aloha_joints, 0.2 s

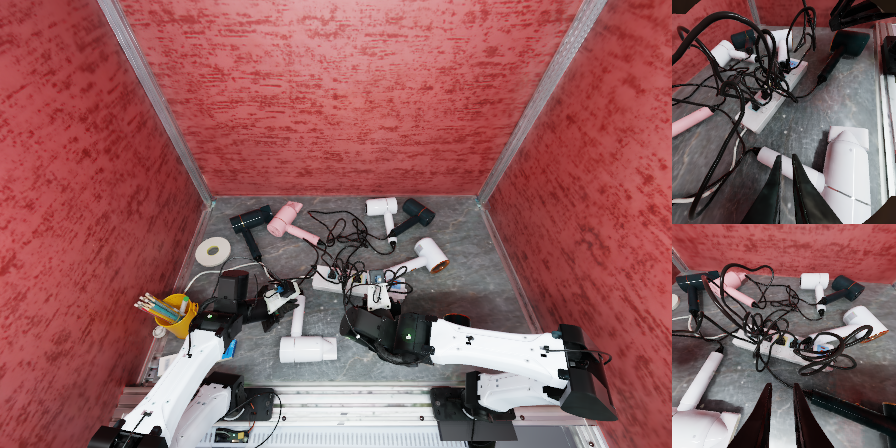R joints 72 79 57 -39 48 53, 214 -48 189, 81 7 -58, 10 -99 3, 22. L joints -8 53 27 -23 43 45, 219 158 140, 38 -74 -56, -91 -39 -10, 13. Camera -90 44 877, 62 0 -78, 0 -100 0
[-0.133, 0.923, 0.470, -0.398, 0.753, 0.782, 0.13, 1.264, 1.381, 0.993, -0.689, 0.841, 0.931, 0.23]

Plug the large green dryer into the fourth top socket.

[-0.133, 0.923, 0.470, -0.398, 0.753, 0.782, 0.13, 1.260, 1.392, 0.993, -0.685, 0.832, 0.925, 0.22]
